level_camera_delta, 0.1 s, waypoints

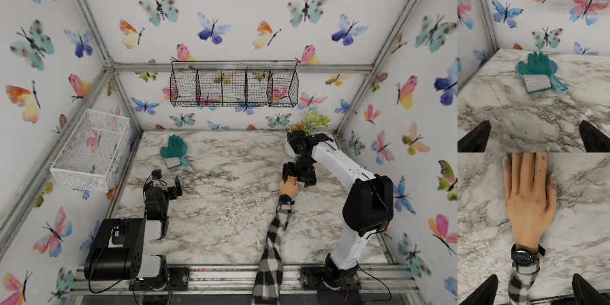R 283 750 449, 0 100 -1, 97 -1 -23, 81. L -259 768 466, -12 27 95, 99 -3 13, 92. Camera 881, 1 78 63, 100 -1 0

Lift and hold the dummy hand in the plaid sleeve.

R500530502501500500499 L500500500
